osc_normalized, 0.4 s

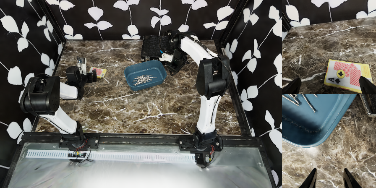R 376 -192 107, 4 1 -100, 79 -62 2, 39. L 403 324 80, 92 4 -40, -1 -99 -12, 95. Camera -193 -35 842, 50 3 -87, 3 -100 -2

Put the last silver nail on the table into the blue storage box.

[-0.135, -0.403, 0.020, -0.019, 0.056, -0.429, 0.15, 0.000, 0.000, 0.000, 0.000, 0.000, 0.000, -1.00]
